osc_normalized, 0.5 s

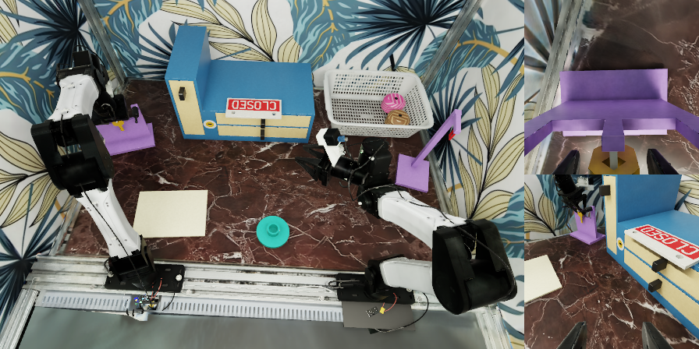R 294 -98 191, 46 87 -18, 88 -47 0, 40. L 435 465 130, 33 13 -93, 32 -95 -2, 48. Camera -173 6 848, 52 0 -86, 4 -100 2

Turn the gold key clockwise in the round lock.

[0.000, 0.000, 0.000, 0.000, 0.000, 0.000, 0.11, 0.001, 0.000, -0.002, 0.000, 0.000, 0.000, -0.07]
